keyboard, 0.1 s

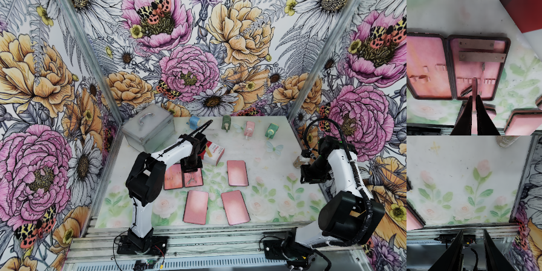R 470 731 359, 0 100 -1, 100 0 -2, 33. L -41 826 453, 1 100 1, 98 -1 18, 7. Camera 885, 2 76 64, 100 -2 0

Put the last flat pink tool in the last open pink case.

R> x1 L> d3 f11 s3 k1 e1 j1 x6
